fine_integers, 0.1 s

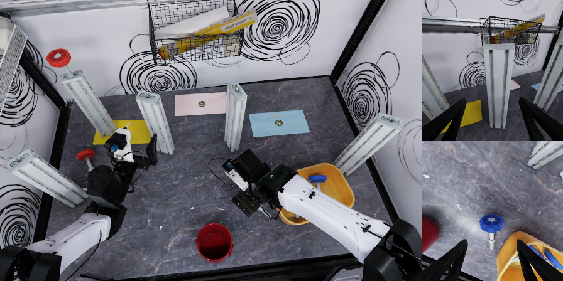R 270 -107 96, 25 8 -96, 71 -69 13, 80. L 403 213 229, 97 -24 2, -24 -97 -2, 89. Camera 15 4 865, 50 1 -87, -1 -100 -1
26995,-10676,9650,28351,12178,4168,8009,40293,21327,22897,20719,-2752,21223,8949

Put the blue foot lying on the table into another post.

26995,-10676,9647,28350,12179,4162,7976,40507,20385,23207,20539,-2998,20957,8972
